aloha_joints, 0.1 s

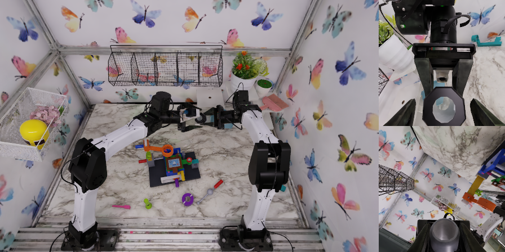R joints 2 111 96 -44 -64 88, 435 -142 248, 20 91 -36, -84 -3 -54, 36. L joints -35 120 103 -3 40 46, 418 -118 273, 22 -94 -27, -85 -4 -52, 73. Camera -125 -75 881, 63 -1 -77, 0 -100 1
[-0.608, 2.094, 1.793, -0.055, 0.700, 0.798, 0.76, 0.028, 1.944, 1.680, -0.769, -1.122, 1.542, 0.37]

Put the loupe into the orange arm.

[-0.606, 2.092, 1.788, -0.042, 0.703, 0.791, 0.34, 0.028, 1.944, 1.680, -0.769, -1.122, 1.542, 0.00]
